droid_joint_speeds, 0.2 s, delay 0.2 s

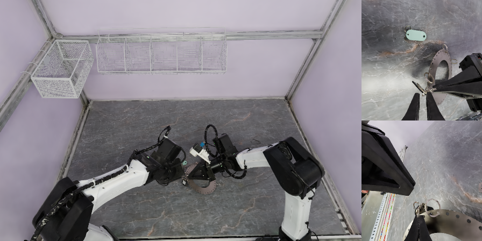R joints 29 113 52 5 -67 -9, 252 13 70, -26 91 -32, 74 -3 -67, 2. L joints -41 83 51 -28 4 -56, 253 64 99, 31 -38 -87, 15 -89 44, 8. Camera -119 62 871, 64 -1 -77, -2 -100 0

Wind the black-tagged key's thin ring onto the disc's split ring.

[0.00, 0.00, 0.00, 0.00, 0.00, 0.00, 1.00, 0.37, 0.24, 0.03, 0.01, 0.79, 0.60, 0.91]
